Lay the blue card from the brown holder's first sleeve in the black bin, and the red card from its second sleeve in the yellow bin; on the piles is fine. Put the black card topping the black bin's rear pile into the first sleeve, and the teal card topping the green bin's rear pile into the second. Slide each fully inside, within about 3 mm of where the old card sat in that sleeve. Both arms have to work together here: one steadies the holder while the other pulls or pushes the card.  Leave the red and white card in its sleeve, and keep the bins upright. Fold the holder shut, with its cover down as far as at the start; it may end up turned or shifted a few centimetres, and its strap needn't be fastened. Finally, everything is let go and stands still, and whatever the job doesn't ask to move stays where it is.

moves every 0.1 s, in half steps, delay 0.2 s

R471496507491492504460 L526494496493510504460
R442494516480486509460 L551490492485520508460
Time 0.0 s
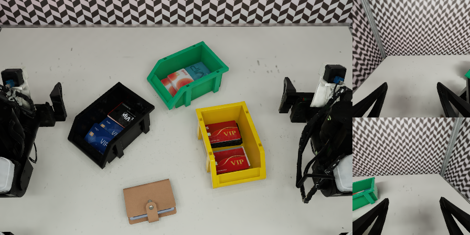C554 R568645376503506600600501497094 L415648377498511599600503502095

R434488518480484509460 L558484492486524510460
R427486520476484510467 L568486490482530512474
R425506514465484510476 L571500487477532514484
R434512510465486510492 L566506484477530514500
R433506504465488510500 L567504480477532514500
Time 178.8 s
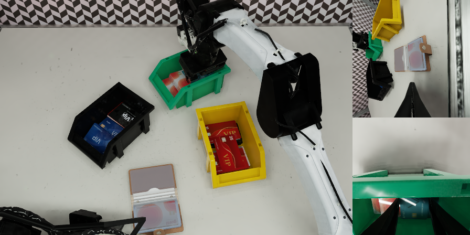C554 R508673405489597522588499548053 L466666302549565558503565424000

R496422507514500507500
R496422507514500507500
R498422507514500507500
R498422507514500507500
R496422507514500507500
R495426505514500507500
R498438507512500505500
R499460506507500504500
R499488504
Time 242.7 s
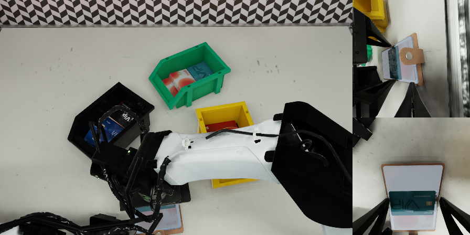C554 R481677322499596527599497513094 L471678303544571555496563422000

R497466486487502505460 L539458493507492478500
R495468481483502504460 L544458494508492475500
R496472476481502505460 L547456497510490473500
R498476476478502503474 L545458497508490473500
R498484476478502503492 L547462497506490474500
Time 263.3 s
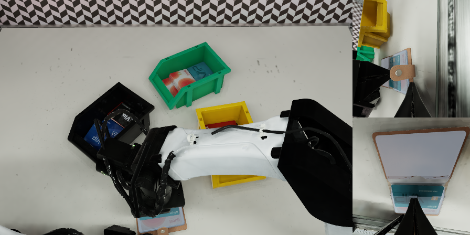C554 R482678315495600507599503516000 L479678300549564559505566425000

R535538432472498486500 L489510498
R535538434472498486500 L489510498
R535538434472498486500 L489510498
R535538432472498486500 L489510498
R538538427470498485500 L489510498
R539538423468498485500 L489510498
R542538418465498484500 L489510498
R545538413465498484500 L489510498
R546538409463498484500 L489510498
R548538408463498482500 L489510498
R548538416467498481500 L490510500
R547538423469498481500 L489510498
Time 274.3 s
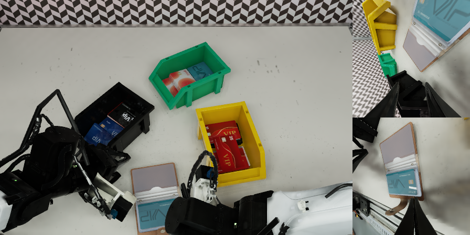C554 R494675305459583538590544502000 L464667334560562551452578460049

hold
hold
hold
hold
hold
hold
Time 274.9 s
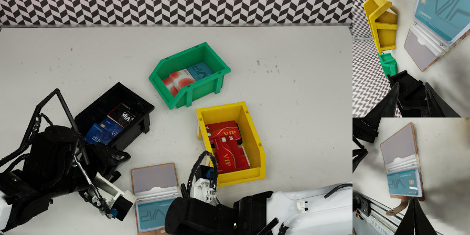C554 R494675305459583538590544502000 L465667334560562551452579461049

hold
R502504500 L502512501497500503500
R500506500 L505522503495500505500
R500508500 L505528503494500508500
R496506501 L507526502496498507500
R494504501 L506516507
R494504501 L504514509499496504500
R494508501 L500514510499496504500
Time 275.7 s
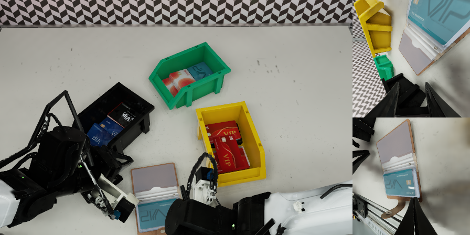C554 R495677305460583538591542502000 L466671334558566548449575458049

R494510501 L502516510499496504500
R494510501 L502516508498496507500
R496510501 L499514506499496504500
R500510498 L498506507
R501510498 L497506505
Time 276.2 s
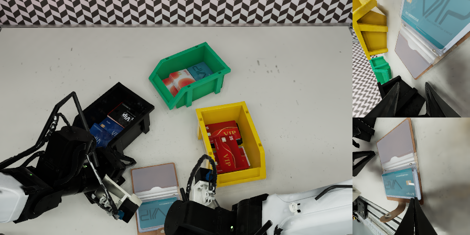C554 R494678306459582539590544502000 L467673334557568546447573457049

R503510497 L495508503
R505510497 L495508503
R505510497 L495508503
R505510497 L494508501
R505508497 L496506499
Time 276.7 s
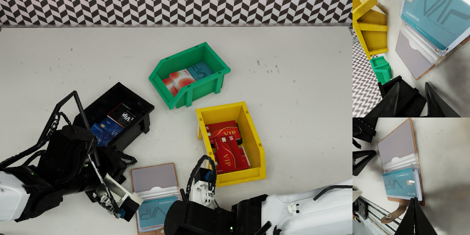C554 R493678306458582539589545502000 L467673335557568547447573457049

R505508497 L498504499
R505510497 L499504496
R505510497 L499506496
R505510497 L499504496
R505510497 L497504497
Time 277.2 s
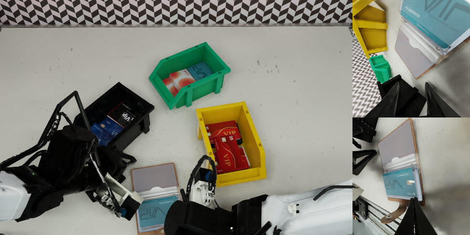C554 R493678306458582539589545502000 L466673336555568548448573456049

R505508497 L497504497
R505508497 L497504497
R505510497 L497504497
R505510497 L497504497
R505508497
R505510497
R505510497
R505510497
R505508497 L506498501
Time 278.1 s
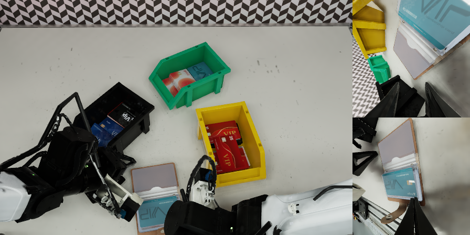C554 R493678306458582539589545502000 L466674335555569547447573456049

R505508497 L511498502
R505510497 L515498503
R505510497 L518498506
R505508497 L523492511
R505510497 L524492513
R505510497 L526492514
R505510497 L526492514
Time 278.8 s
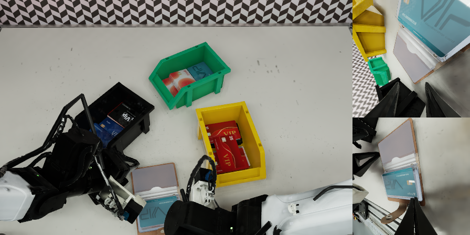C554 R493678306458582539589545502000 L468675334556569546446572456049

R505508497 L521478511500502500500
R505510497 L518464506500508500500
R507510496 L516456498501514498500
R507510496 L517450492503518495500
R507510496 L517456486503520495500
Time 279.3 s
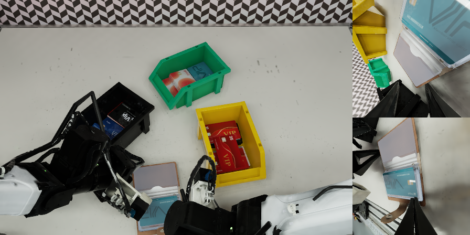C554 R493678306457581539589545502000 L471674335555570546445571456049

R507510496 L517460484501522494500
R507510496 L516468488501518496500
R507510496 L515476492499514496500
R507510496 L514480497499510496500
R507510496 L513482501501508496500
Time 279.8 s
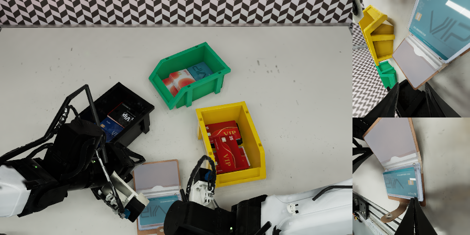C554 R493678306457581539589545502000 L472668333559569543443573462049

R509510496 L511482503501506496500
R509510496 L510482506
R507508496 L508484506
R509510496 L505490503
R509510496
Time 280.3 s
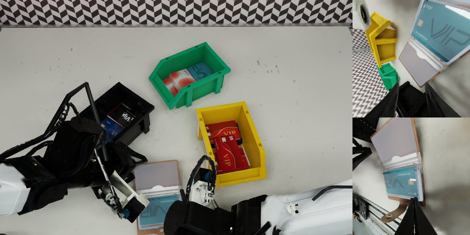C554 R493678306457581539589545502000 L473667333562568540443574463049

R509510496
R509508496
R507508496
R507508496
R507508496 L490500500502496500500
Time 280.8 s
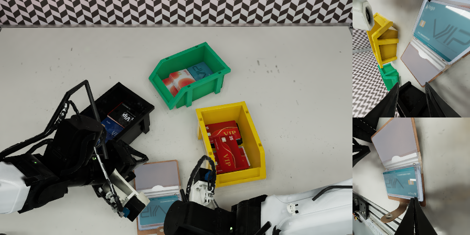C554 R493678306457581539589546502000 L474666333562568540443574464049

R507508496 L482504500503492497500
R507508496 L473508498503490495500
R507508496 L466520494501488498500
R507508496 L474530494498490500500
R507508496 L485530497496492501500
R509508496 L490532502497492503500
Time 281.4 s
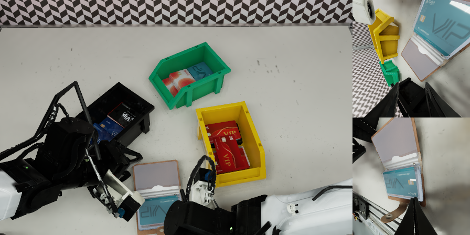C554 R493678306457581539589546502000 L470666333562565544446576464049

R509508496 L489536505495490505500
R507508496 L492534502495490505500
R507508496 L497532503495492505500
R509510496 L500530502497492505500
R507508496 L503528503497494505500
